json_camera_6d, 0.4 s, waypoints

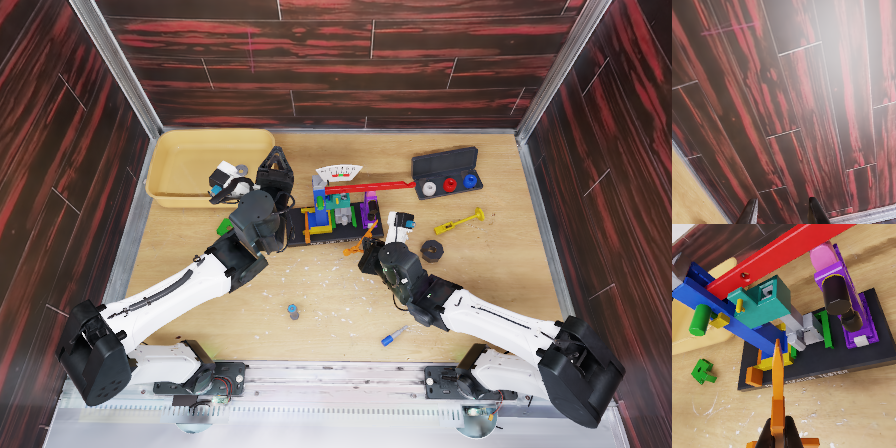R 72 41 919, -39 -49 78, 82 19 53, 6. L -117 -132 792, 2 -89 46, 26 -44 -86, 28. Camera 981, -1 -49 -87
{"right": {"position": [0.072, 0.041, 0.919], "rotation": [0.412, -0.851, -0.325, 0.823, 0.194, 0.535], "gripper": 0.006}, "left": {"position": [-0.117, -0.132, 0.792], "rotation": [-0.966, -0.132, -0.221, 0.257, -0.438, -0.861], "gripper": 0.028}}

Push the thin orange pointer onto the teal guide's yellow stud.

{"right": {"position": [0.063, 0.008, 0.926], "rotation": [0.796, -0.593, -0.122, 0.448, 0.441, 0.778], "gripper": 0.001}, "left": {"position": [-0.117, -0.132, 0.792], "rotation": [-0.966, -0.132, -0.221, 0.257, -0.438, -0.861], "gripper": 0.029}}
